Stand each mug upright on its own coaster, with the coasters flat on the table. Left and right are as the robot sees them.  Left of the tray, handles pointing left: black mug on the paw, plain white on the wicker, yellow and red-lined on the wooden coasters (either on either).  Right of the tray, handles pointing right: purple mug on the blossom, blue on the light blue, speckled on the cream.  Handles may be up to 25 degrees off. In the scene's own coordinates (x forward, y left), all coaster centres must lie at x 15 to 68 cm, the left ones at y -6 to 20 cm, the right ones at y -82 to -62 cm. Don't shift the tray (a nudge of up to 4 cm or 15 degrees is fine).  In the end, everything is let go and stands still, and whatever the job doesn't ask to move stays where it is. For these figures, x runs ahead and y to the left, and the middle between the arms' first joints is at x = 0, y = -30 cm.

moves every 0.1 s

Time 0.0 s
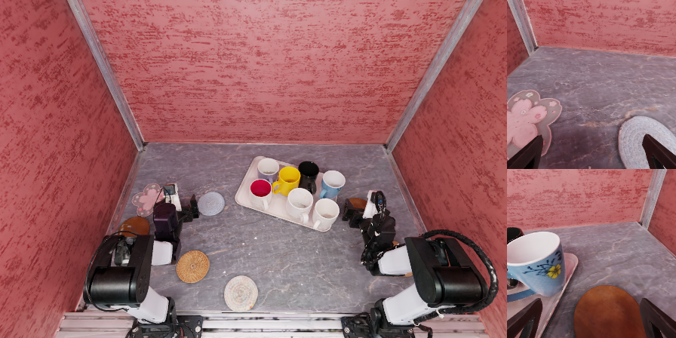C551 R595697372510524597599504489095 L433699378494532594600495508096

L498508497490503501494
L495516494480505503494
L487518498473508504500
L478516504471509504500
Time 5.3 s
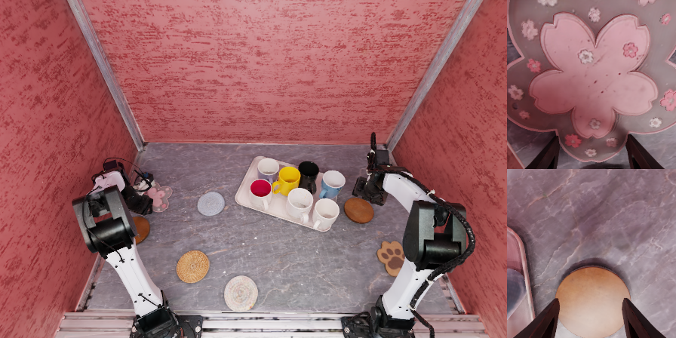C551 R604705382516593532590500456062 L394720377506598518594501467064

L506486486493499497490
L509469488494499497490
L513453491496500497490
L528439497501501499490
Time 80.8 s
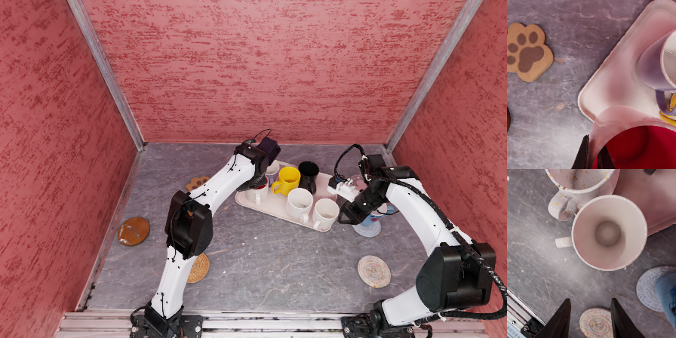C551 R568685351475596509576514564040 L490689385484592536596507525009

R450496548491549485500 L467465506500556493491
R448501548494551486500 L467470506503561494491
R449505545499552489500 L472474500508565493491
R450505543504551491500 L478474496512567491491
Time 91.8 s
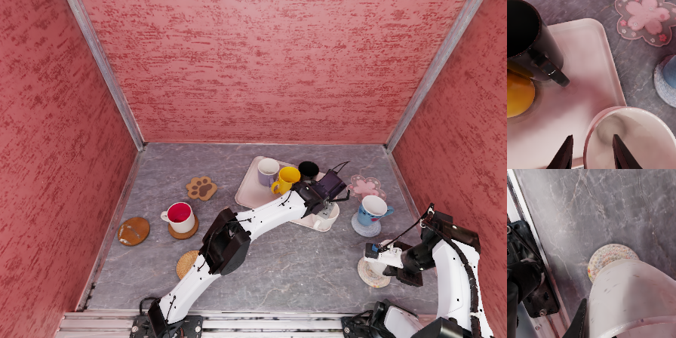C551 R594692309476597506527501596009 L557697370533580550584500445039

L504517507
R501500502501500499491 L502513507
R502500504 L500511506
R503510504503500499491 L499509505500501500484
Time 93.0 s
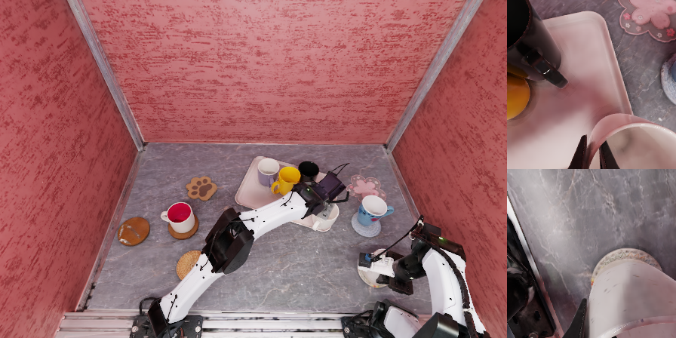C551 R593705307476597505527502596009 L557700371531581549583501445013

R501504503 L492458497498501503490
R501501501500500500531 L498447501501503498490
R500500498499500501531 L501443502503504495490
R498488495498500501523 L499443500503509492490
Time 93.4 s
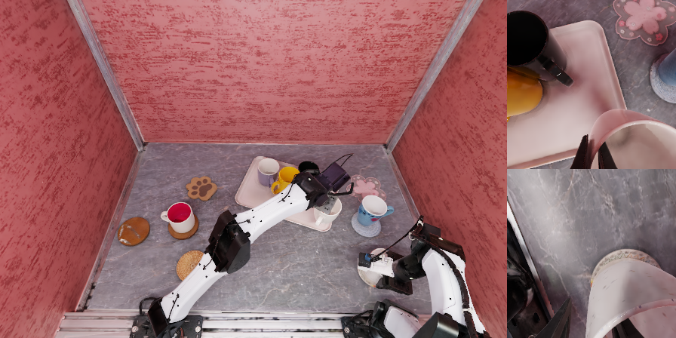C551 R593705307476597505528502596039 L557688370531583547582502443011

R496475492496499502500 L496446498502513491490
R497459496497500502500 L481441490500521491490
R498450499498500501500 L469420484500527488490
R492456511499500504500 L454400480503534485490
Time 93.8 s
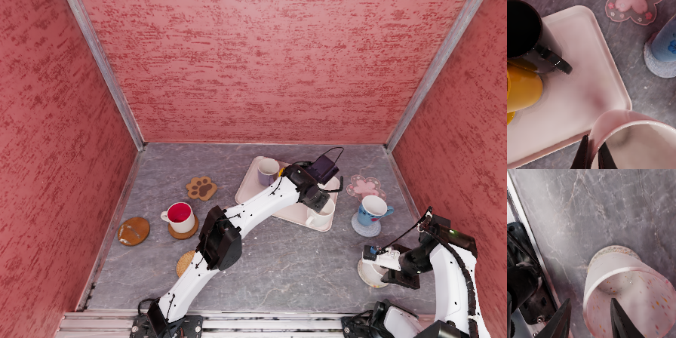C551 R593693309476597509528498596039 L549685367536587533572497430011

R486465522498499508500 L447391479505539482490
R474477541496496513500 L439414477508542486490
R466485557494494515500 L436445474509543491490
R458489567495493513500 L433485469509543497490
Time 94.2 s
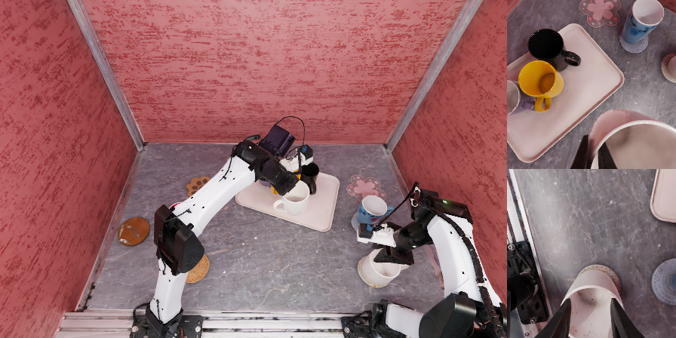C551 R586686322465594501519506598039 L526665365552583522546494411011

R455491572496493509500 L433507467509543499490
R452489573499494505500 L432513464508540497490
R450490572499495503500 L432509462508537493490
R447494571499498503500 L432499458507531488490
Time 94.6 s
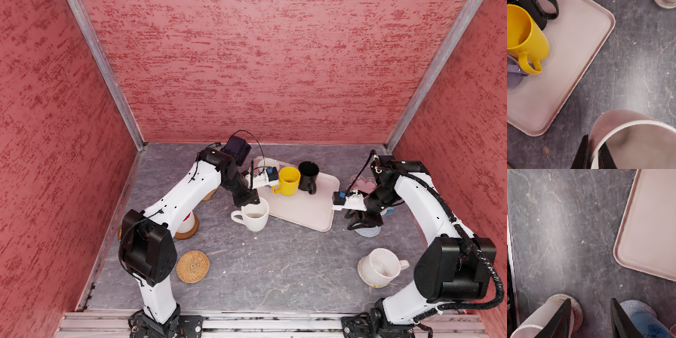C551 R570683346460591495507509599039 L499677358550586505518495402011

R445497570499501504500 L433494453505527486490
R443501569500506505500 L434494451504521486490
R442503569500509506500 L436498448504516487490
R442504567502511506500 L441504448504511488490
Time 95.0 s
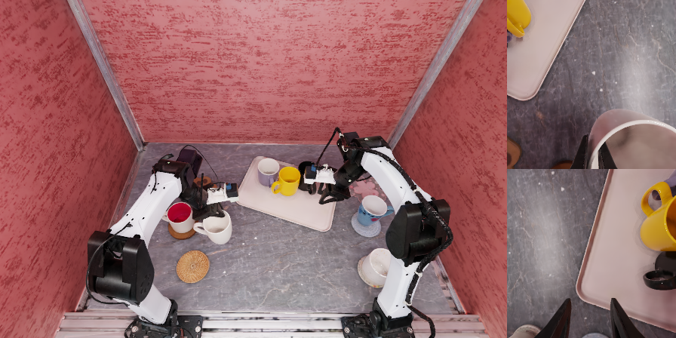C551 R554683366457590496508509599039 L475680349554584501507496400011

R442503567504512506500 L446507450505507490490
R448504558505511505500 L459508457505504491490
R454505552506510504500 L470508464505503491490
R467508538504507503500 L486507471503502491490
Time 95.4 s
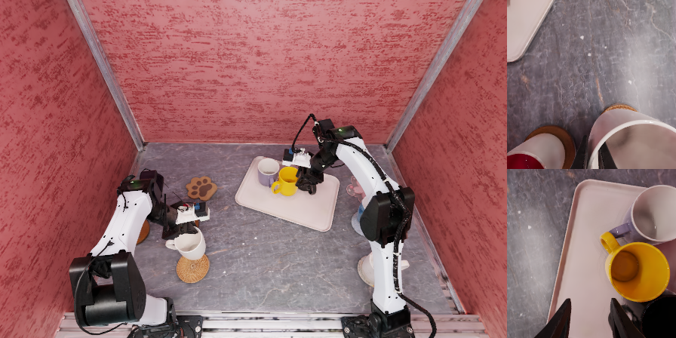C551 R536684386452588504516504599039 L453688338555584505508500400011

R476510528504504502500 L495506477500500491490
R487509517502502500500 L505500483500501491490
R492506511 L509494488501501491490
R495503509 L511491490501501492490
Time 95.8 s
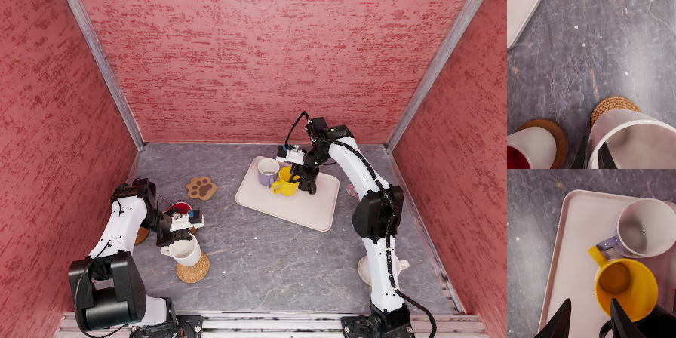C551 R533686390451587506518503598039 L450691336555583504507500400011

R496503506 L512490490500500491490
R496504506 L512490489500500491490
R496504505 L512490489500500491490
R497505504 L511491490499499492490
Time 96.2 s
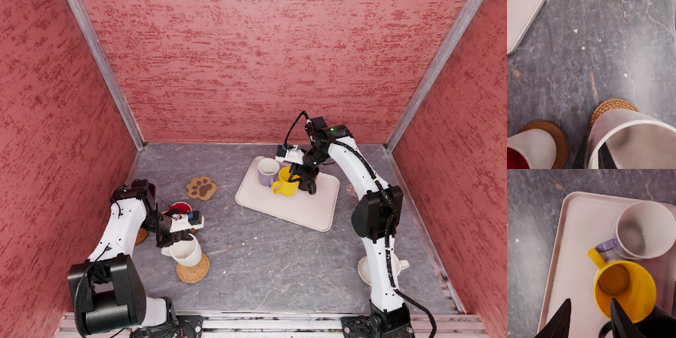C551 R532686391451587506518503598039 L451690335557582505507502400011

R499504504 L509493493498499493490
R500502504 L506496495498499495490
R501500504 L504498498498500497490
R501499503 L502499499
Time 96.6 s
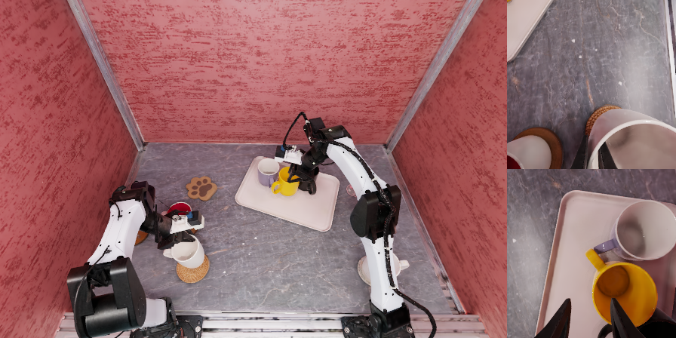C551 R532687391451587507519502598039 L453688333561579505507500400011

R501499502
hold
hold
hold
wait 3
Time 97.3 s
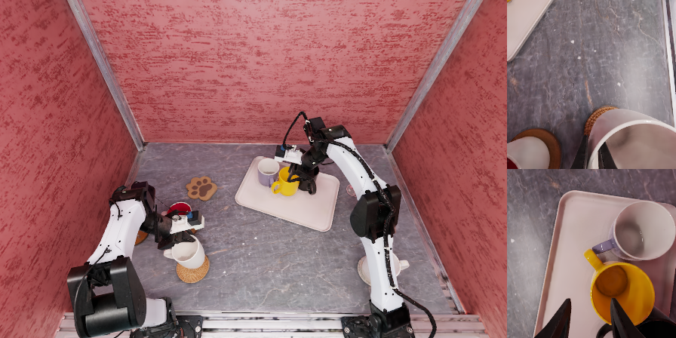C551 R532687392452587508519502598039 L453688333562579504507499400011

hold
hold
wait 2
R496511505503501501500 L498506501502502501490
R492522511505501502500 L497513501503505501490
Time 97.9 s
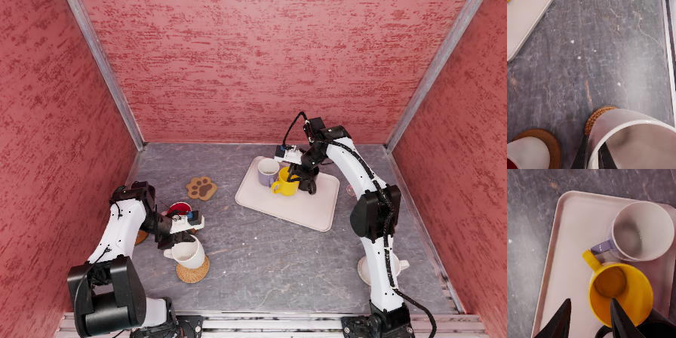C551 R531689392452587508519501598039 L453689333562579504507500400011

R491533508504501502500 L498518500503506501490
R490530505504500502500 L498521498501506501490
R490521502504500502500 L498522497500504501490
R491513500503500501500 L498521497
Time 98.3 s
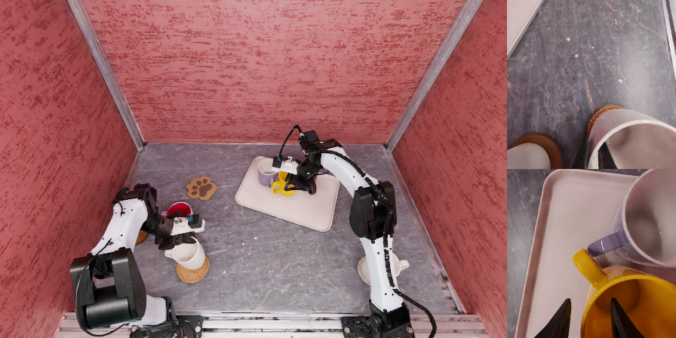C551 R530703393452587507519502598039 L453693333562578502501501400011

R493505499 L499520496
R496502495500500500500 L499519495499501501490
R499501494500500500483 L499515495
R500500493499500500483 L499511496
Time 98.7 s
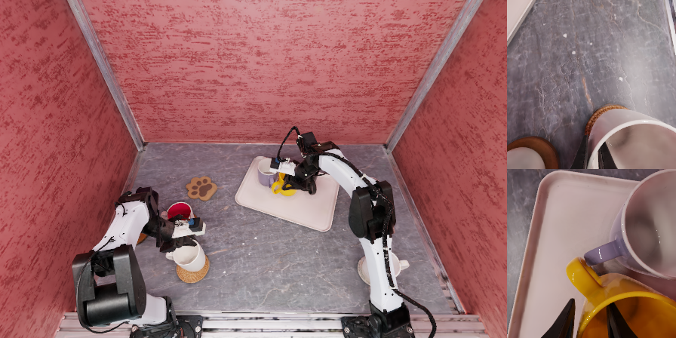C551 R528704394451587509519500598032 L453696333562578501500501400011

R500501493498500500468 L499507493497500501530
R501500492498500499477 L500505490496501501530
R503500492498501499485 L496492486495502500523
R503501491497501499485 L492479484494502500500
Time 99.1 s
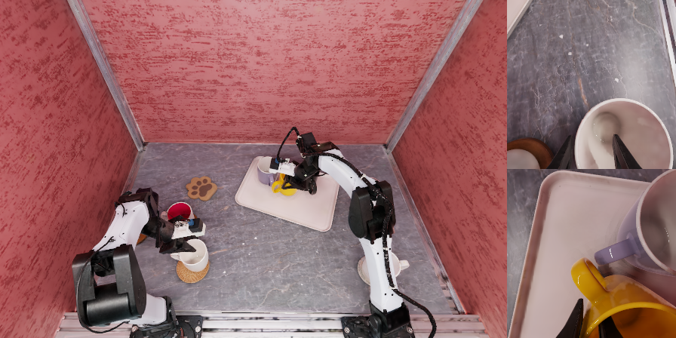C551 R528704393451587508518501598016 L454696331563578499500499400039

R503491486495501498485 L484465489496502501500
R502480482494501497490 L480457492498501501500
R500463479493501497490 L481465496499501502500
R496448478494501498486 L483477497499500503500
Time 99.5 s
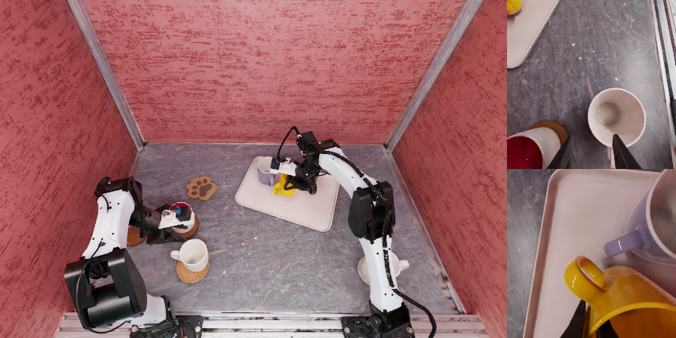C551 R529702391454589504520506598011 L448681333563577503502502400039

R490439485499501500489 L489493495497501503500
R490439489500501501489 L493502493496501503500
R492452491500506499489 L495507493496502503500
R495466491499511496490 L495507494497502504500
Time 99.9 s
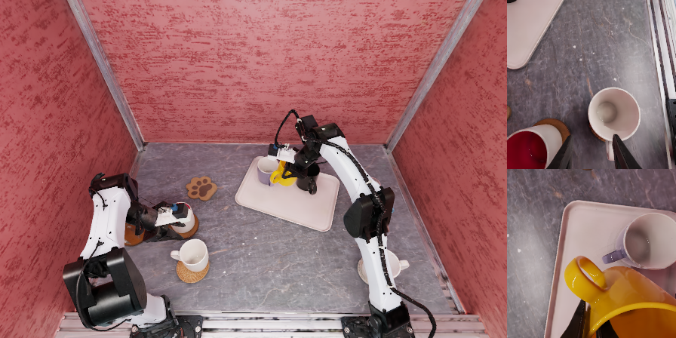C551 R526683390454589508523503597011 L447678333564577503502502400039

R494481478496518492490 L494508495497501504500
R489486470495524490490 L494508496497501504500
R476483463498523493490 L494507496498501504500
R465469463504521498490 L495506497498501503500
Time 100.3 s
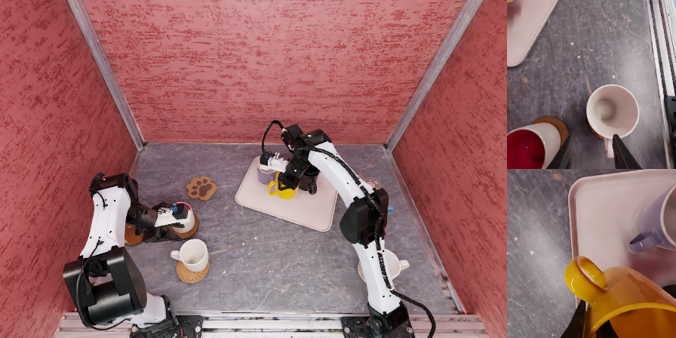C551 R521689379470595502541511591011 L446679333562578501501501400039

R448454473514516508490 L497504497
R437448481520512514490 L499503498
R435457480521514515490 L500502498
R436467477519517514490 L501502499
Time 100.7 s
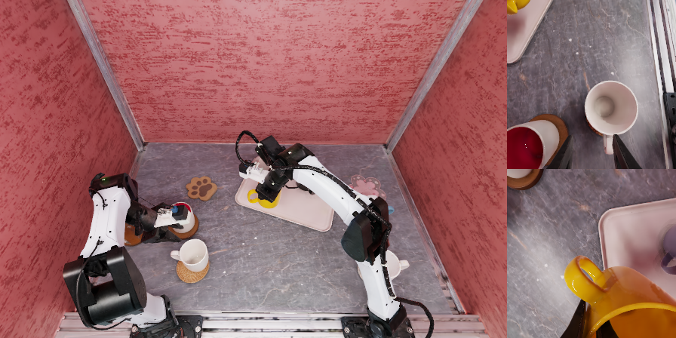C551 R503685367468594513549504587011 L445679332561579500500500400039

R440481470515520513490
R442487468513523513490
R451490476512520513490
R457489484512517514490
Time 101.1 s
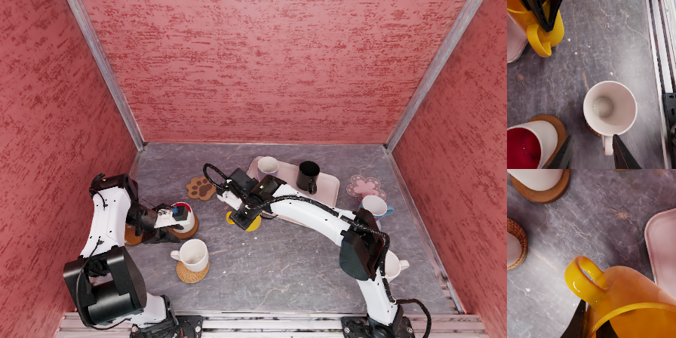C551 R487693352470593519558502581011 L446680332561579500500499400039

R472487497511511513490
R484489504510508510490
R492483510509506508490
R493477511509504508490
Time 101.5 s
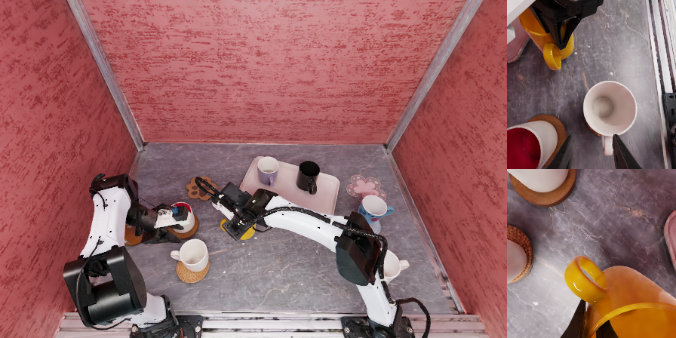C551 R482699347469592523563502577011 L446680332561579500500499400039

R493473512509503509490
R493473511509502508490
R494474510508502508490
R495473509508502507490
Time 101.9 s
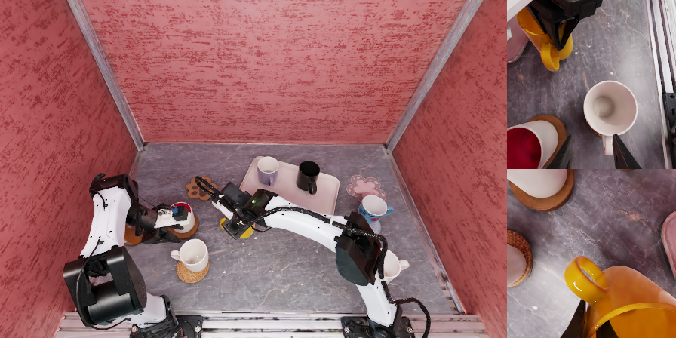C551 R481698348468591525565501576011 L446680332561579500500500400039

R495474508507501507490
R496476506506501506490
R497481504504500505490
R498490502502500503490
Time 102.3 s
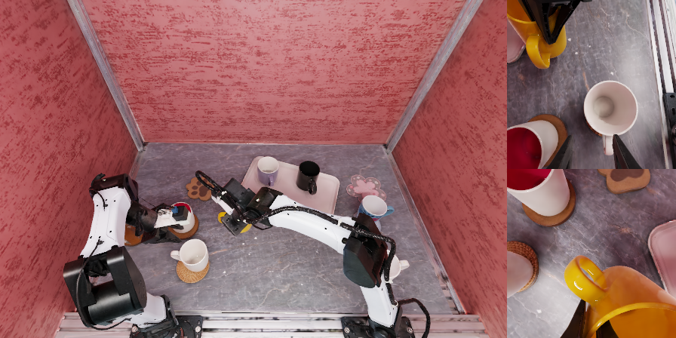C551 R480691350463588531565501576011 L446680332561579500500500400039

hold
R501506500
R501506499
R500505500
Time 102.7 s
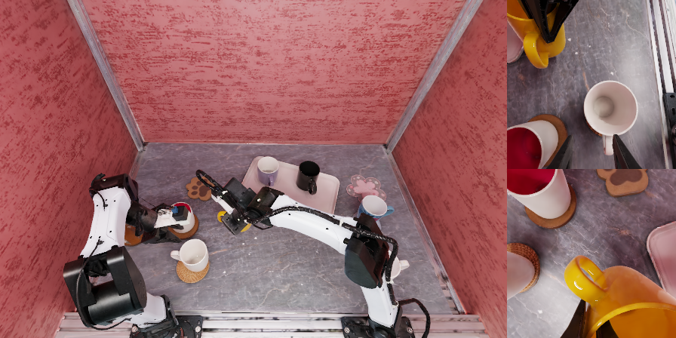C551 R480691350463587531565501576011 L446680332561579500500500400039

R500504500
R500504500
R500504499
R499504499
R500504499
R500504499
R503508498500498500490
R506512497501496501490
R507517497501496501490
R505512497501497502490
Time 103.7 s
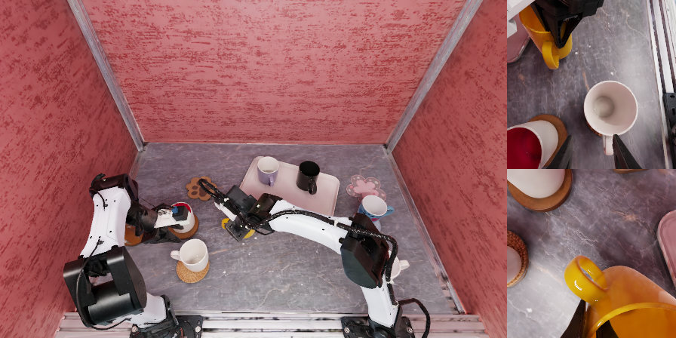C551 R483699348466590529564500577011 L446680332561579500500500400039

R498499502503498505490
R495493504504498507490
R494493504504498506490
R496495502503498505490
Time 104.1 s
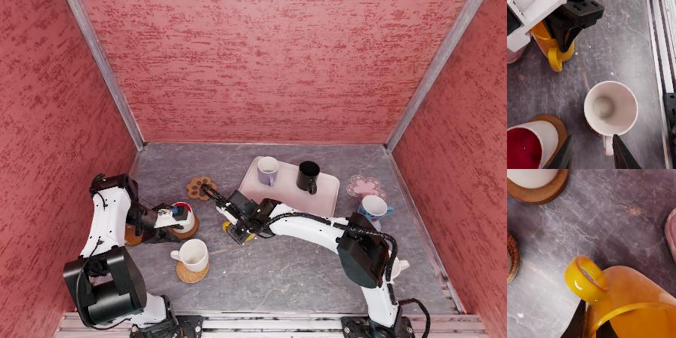C551 R484704348466590529564500577011 L446680332561579500500500400039

R498496501502498504490
R499499500502498503490
hold
hold
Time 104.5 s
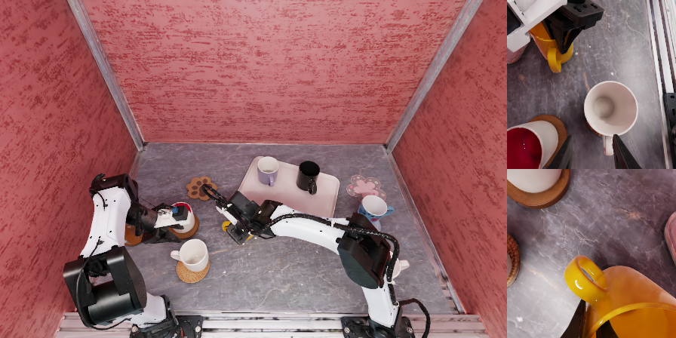C551 R483704349463588530564500577011 L446680332561579500500500400039

R503500498499499500529
R505500497499499499529
R509490493498499497522
R516482488496499495500
